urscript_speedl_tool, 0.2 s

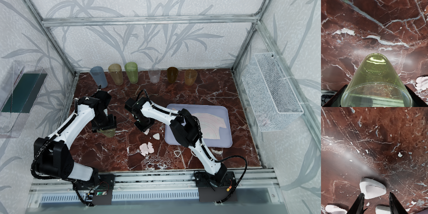R -90 931 412, 2 100 -2, 74 0 68, 36. L -285 841 367, 0 100 -1, 97 0 23, 72. Camera 963, -1 86 51, 100 1 0

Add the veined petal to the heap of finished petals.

speedl(in_tool([0.001, 0.001, -0.002, 0.00, 0.00, 0.00]), a=5) # right
rq_move(160) # right
speedl(in_tool([0.000, 0.000, 0.000, 0.00, 0.00, 0.00]), a=5) # left
rq_move(116) # left
